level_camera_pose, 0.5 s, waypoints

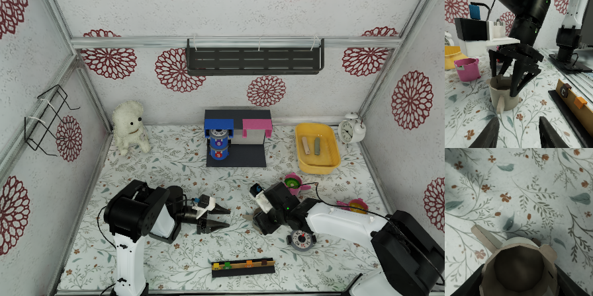R 139 844 398, -32 87 37, 77 0 64, 68. L 11 811 376, 99 7 -8, -8 -1 -100, 41. Camera 897, 0 77 64, 100 0 0
R535711349468587537577500564068 L503703344599507492492499400041

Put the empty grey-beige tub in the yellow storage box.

R552690363475589537584501554027 L503703344599507492492498400042
